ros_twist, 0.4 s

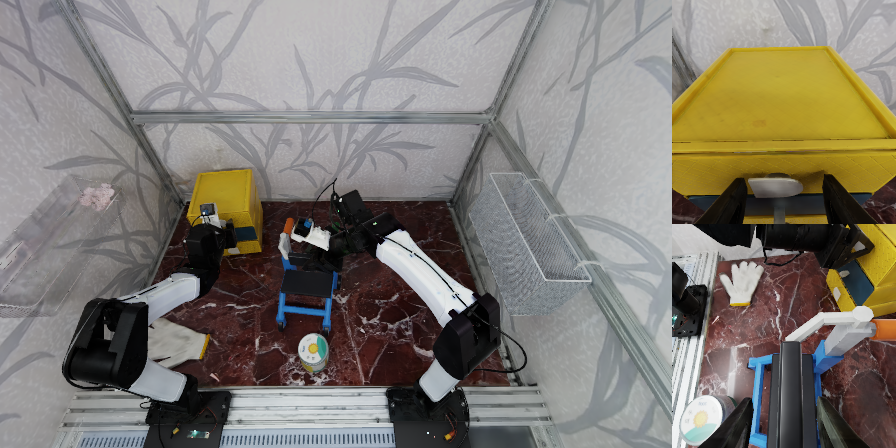R 288 -1 268, 6 76 -65, 99 -10 -3, 49. L 461 281 200, 95 13 -27, 13 -99 0, 54. Camera -119 -61 903, 63 -1 -77, -1 -100 1

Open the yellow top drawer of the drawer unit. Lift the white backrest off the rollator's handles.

right_twist: {linear: {x: -0.002, y: 0.000, z: -0.001}, angular: {x: 0.00, y: -0.01, z: 0.01}}
right_gripper: {position: 0.027}
left_twist: {linear: {x: -0.025, y: 0.001, z: 0.000}, angular: {x: 0.00, y: 0.01, z: 0.02}}
left_gripper: {position: 0.033}
